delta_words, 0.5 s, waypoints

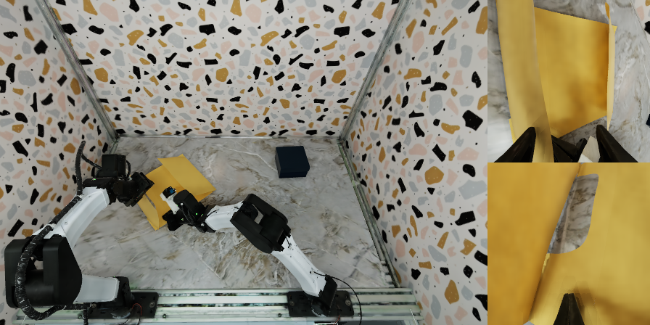R -284 860 439, -81 53 23, 49 41 77, 0. L -339 746 488, 16 83 54, 67 -49 55, 60. Camera 875, 2 77 64, 100 -2 0

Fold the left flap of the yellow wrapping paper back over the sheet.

R right 9 up 2 near 4 tipnear 1 ccw 1 tipright 1 L right 3 up 1 away 8 ccw 2 tipleft 1
